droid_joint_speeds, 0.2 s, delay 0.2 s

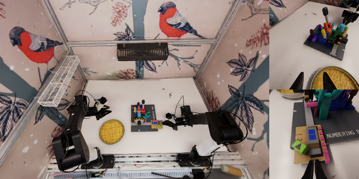R joints 3 94 28 -5 -55 -67, 241 -153 36, 13 83 -54, 99 -16 -1, 2. L joints 17 77 53 -50 58 72, 284 242 184, 38 -77 -52, -90 -44 0, 32. Camera -119 63 883, 64 0 -77, -2 -100 -1

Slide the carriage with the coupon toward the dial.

[0.10, -0.01, -0.03, 0.15, 0.04, 0.17, 0.99, 0.00, 0.00, 0.00, 0.00, 0.00, 0.00, 0.64]
